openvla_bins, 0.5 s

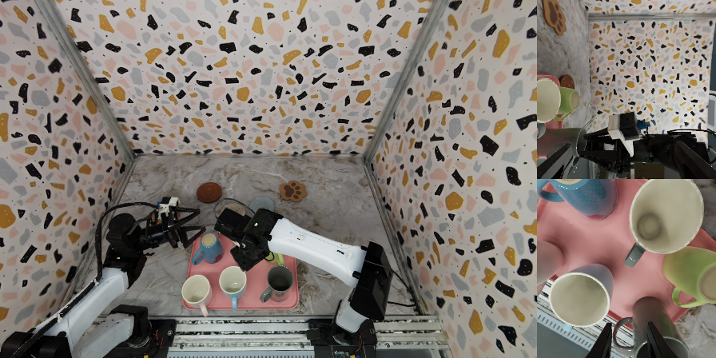R -56 235 740, -15 52 84, 79 -45 42, 32. L -204 123 721, 92 -28 27, 2 -65 -76, 91. Camera 886, 2 -65 -76

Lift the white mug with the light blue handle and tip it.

117 142 129 129 126 126 87 128 128 128 128 128 128 255
